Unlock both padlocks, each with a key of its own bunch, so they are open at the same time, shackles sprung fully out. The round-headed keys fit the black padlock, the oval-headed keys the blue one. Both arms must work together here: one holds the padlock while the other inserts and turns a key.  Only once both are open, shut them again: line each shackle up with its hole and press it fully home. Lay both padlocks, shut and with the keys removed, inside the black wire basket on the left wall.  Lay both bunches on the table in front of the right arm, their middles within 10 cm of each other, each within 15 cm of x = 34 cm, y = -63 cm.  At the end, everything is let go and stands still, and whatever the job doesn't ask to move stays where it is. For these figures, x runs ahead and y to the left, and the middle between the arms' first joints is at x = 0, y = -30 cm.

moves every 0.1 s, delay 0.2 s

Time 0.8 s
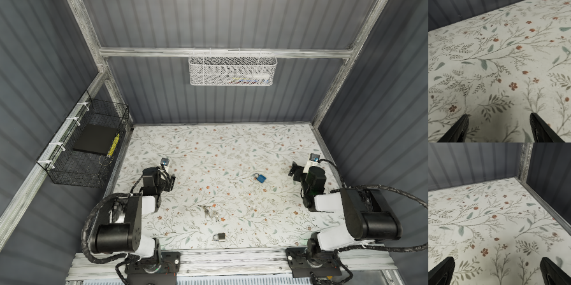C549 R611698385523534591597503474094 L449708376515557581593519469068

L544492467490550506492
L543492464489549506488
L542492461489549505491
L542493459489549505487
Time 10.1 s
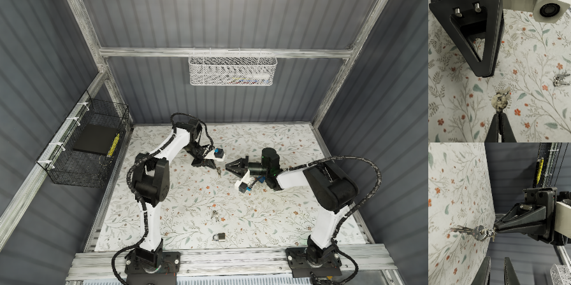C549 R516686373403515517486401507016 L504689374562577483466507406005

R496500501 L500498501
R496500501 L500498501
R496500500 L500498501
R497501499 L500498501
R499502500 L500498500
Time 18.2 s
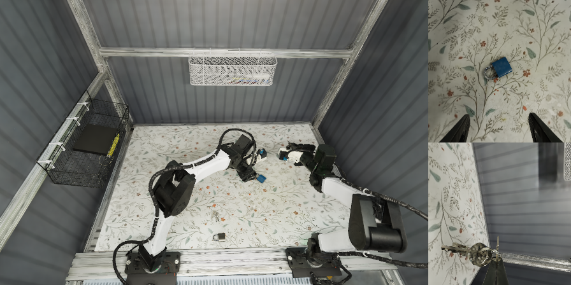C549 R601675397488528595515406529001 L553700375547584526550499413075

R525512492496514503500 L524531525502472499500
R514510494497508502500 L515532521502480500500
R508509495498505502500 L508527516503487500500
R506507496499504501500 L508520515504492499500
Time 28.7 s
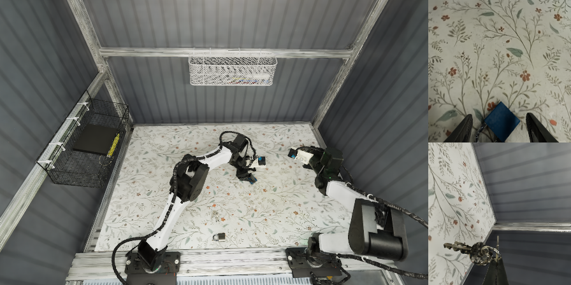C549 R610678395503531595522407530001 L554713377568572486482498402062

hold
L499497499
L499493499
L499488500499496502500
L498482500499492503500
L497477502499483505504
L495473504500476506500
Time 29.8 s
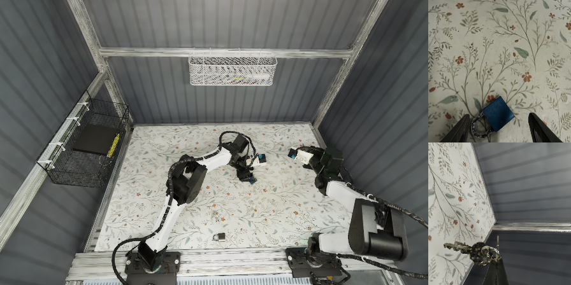C549 R610678395503531595522407530001 L552709377564577499508493401070

L492493516503461508506
L490499516504464507500
L490502515505472505500
L492504513505479503500
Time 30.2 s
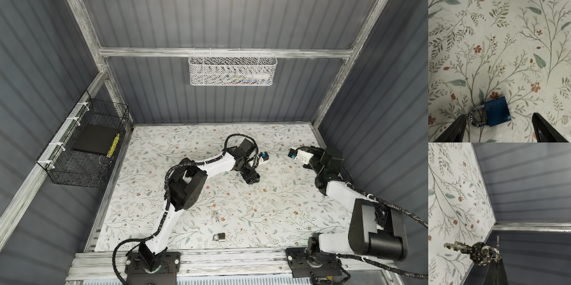C549 R610678395503531595522407530001 L552711377553583518540494409078

L495502512506486502500
L496501510506490501500
L498499508505494501500
L498499505504495501500
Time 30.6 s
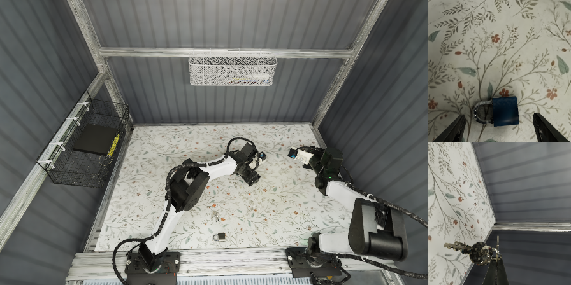C549 R610678395503531595522407530001 L551713379548584526553496416078

L498498504504496501500
L498498504504497501500
L498498503504497502500
L498498503504497502500
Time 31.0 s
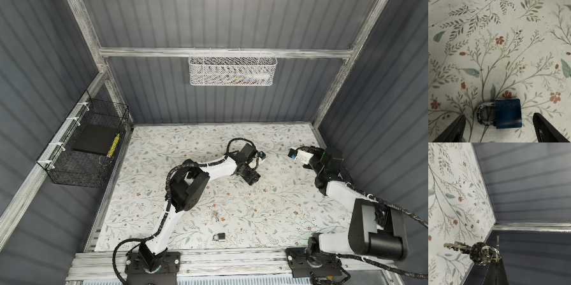C549 R610678395503531595522407530001 L551714380548584527555496416078

L498498503503498501500
L498497502
L499496502
L500495502
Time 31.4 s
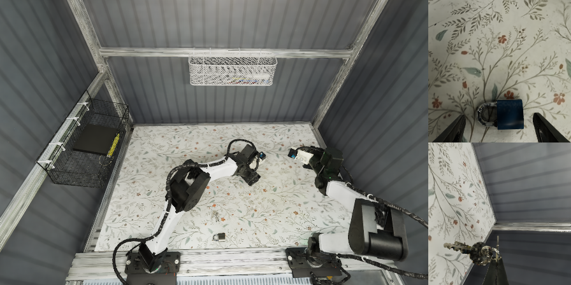C549 R610678395503531595522407530001 L550715380545584530556499417078

L500494502
L500495501
L500495500
L500495500
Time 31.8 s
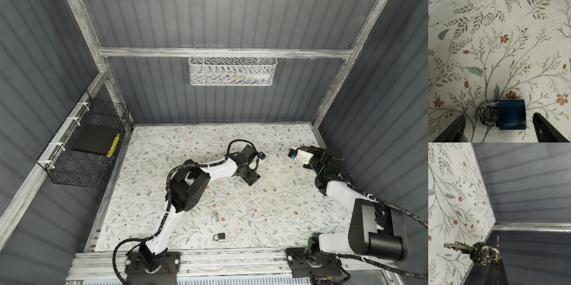C549 R610678395503531595522407530001 L550715380545584530556500417078

L500495500
L500495500
L500497500
hold
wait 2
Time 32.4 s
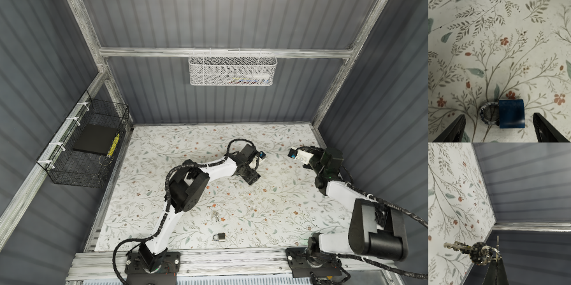C549 R610678395503531595522407530001 L550713381546583531556500417078

hold
L501504499
L501507499
L502514498
L502519498
L502522499
L503525499
L503524499
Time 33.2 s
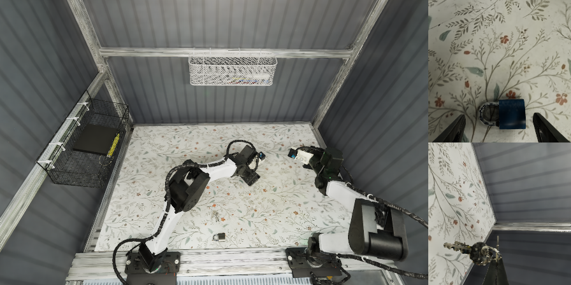C549 R610678395503531595522407530001 L550715380546583531556500417078

L503525499
L502524498
L501524497498500503500
L500525496497500503500
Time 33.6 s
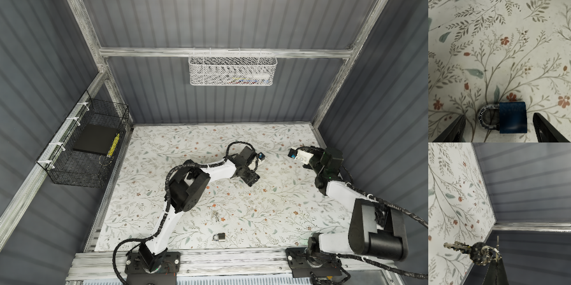C549 R610678395503531595522407530001 L551715381548581533556500417078

L500525496497500503500
L500525496497499503500
L500525496497500503500
L499522496497500503500
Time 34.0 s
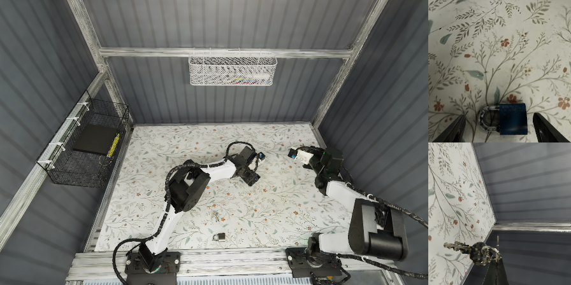C549 R610678395503531595522407530001 L551716381548581533557500418078

L499514497498500503500
L500504500
L500500501500499500485
L500500501500499500485
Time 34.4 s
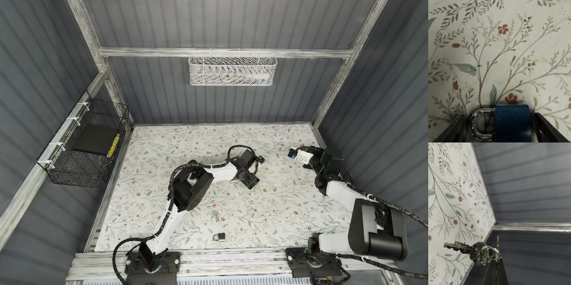C549 R610678395503531595522407530001 L551721380546583531556500417078

L500500501500500500491
hold
hold
hold
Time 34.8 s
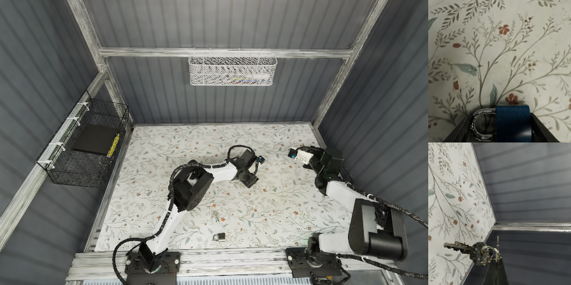C549 R610678395503531595522407530001 L551721380546583531557499418064

L500499501500500500460
L500499500500500500460
L500500500500500500460
L500500500500500500460
L500499500500500500460
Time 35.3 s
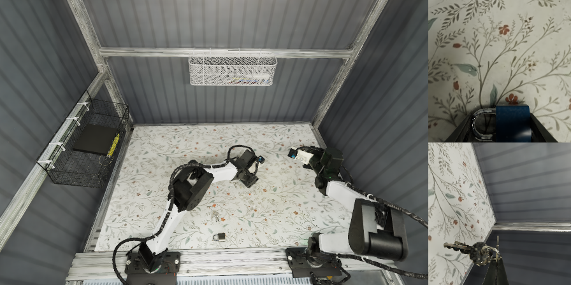C549 R610678395503531595522407530001 L551721380546583531557500418062

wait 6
L500498500500496500490
L499496500500493500490
L497494500500482500490
L496492500500474500490
L494492499500465500490
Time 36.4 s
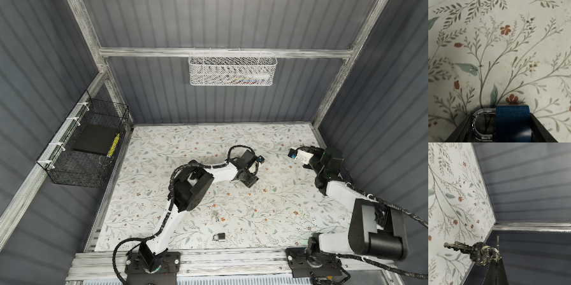C549 R610678395503531595522407530001 L551721380544583533561500421062

L492493499500459500490
L490495500500457500490
L489497502501456500490
L488499506502462500490
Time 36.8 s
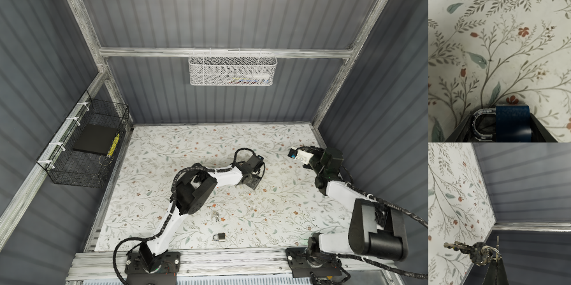C549 R610678395503531595522407530001 L551721378530584545583500444062

L487500507502468501490
L486499505502479501490
L487499504502486502490
L488499502501492503526
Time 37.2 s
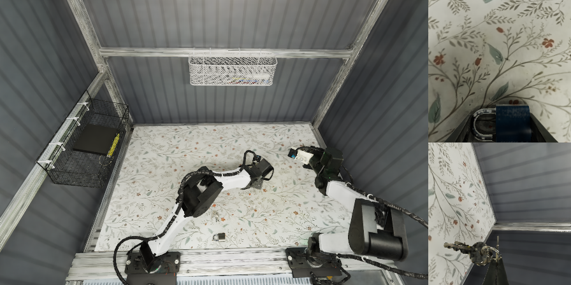C549 R610678395503531595522407530001 L551721379517583552596499471062

L490498502501495503526
L492498501501496503523
L492499501501497503500
L493499502501497502500
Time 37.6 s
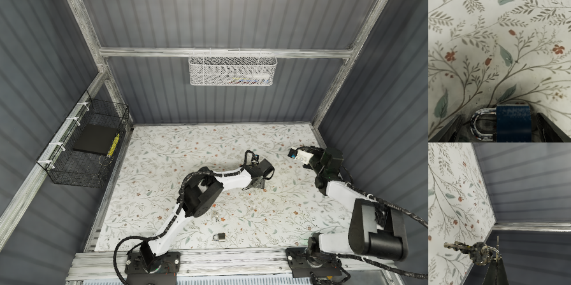C549 R610678395503531595522407530001 L550721379514583553597499476086

L495498502
L497495501
L498491501
L499482501
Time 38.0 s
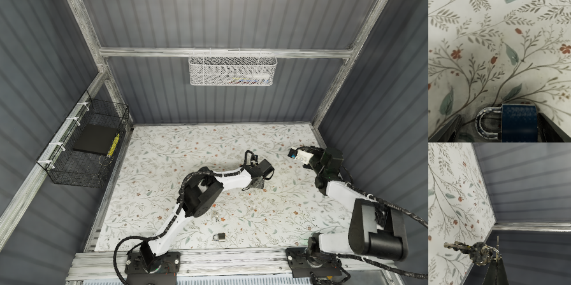C549 R610678395503531595522407530001 L548721379511583554598501478086

L500473501
L501463501501502499500
L501455501501504499500
L500454500502511498500
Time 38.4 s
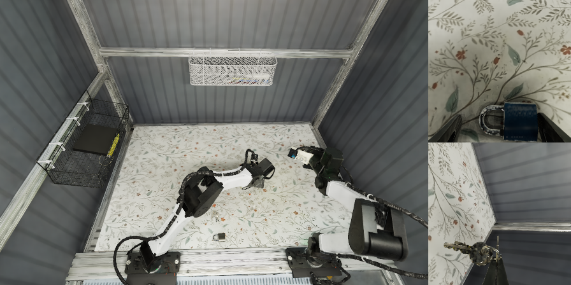C549 R610678395503531595522407530001 L548718379510584553598503478086

L501451501503518496500
L504457499503530493500
L504469499503539492500
L506480500503548491500
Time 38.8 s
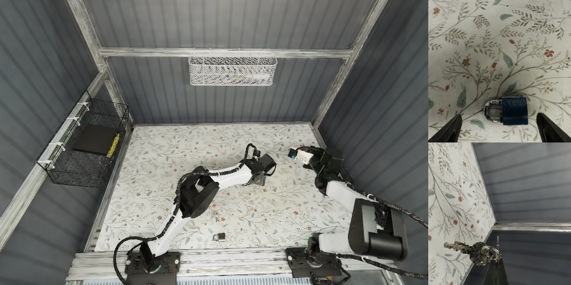C549 R610678395503531595522407530001 L548709379516584553594503467086

L511483500504554490500
L517480498506558488500
L520476495507560486500
L520473492507561485500
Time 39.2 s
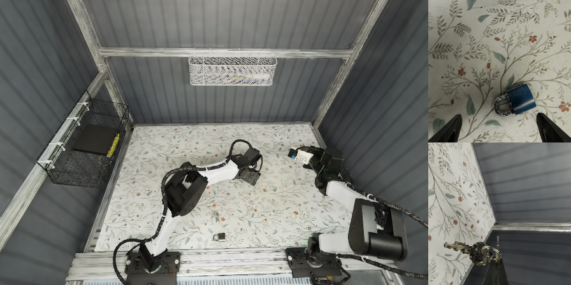C549 R610678395503531595522407530001 L544711380536585538574499432086

L519473490507562484500
L518477490506560485500
L515487487505558486500
L509504480502551490491
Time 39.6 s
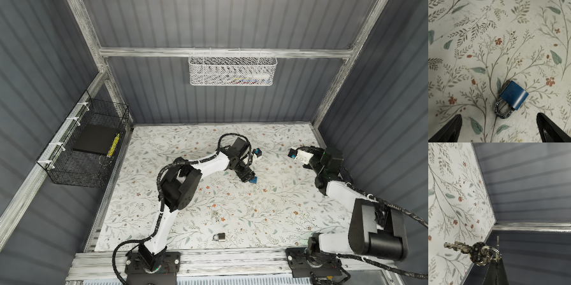C549 R610678395503531595522407530001 L547705383559579517531498405086

L505513476499544492491
L503515477498532493478
L503513481498523492483
L502508485498515492491
